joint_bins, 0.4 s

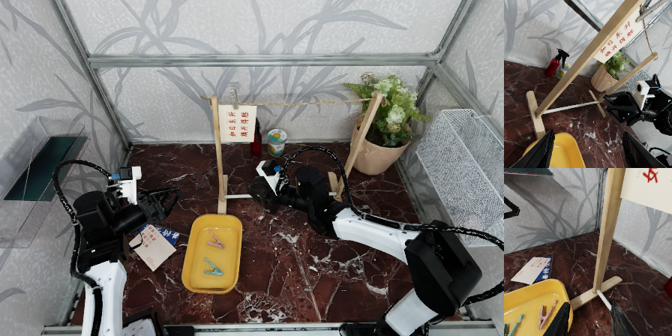R joints 37 93 56 23 -21 -6, 352 40 230, 50 83 -24, 86 -51 1, 40. L joints 21 51 37 -1 64 -26, 289 253 289, 71 -69 -14, -47 -62 63, 67. Camera -123 50 886, 64 0 -77, -1 -100 0

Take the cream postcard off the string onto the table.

100 155 128 221 108 165 110 103 157 177 111 123 175 187
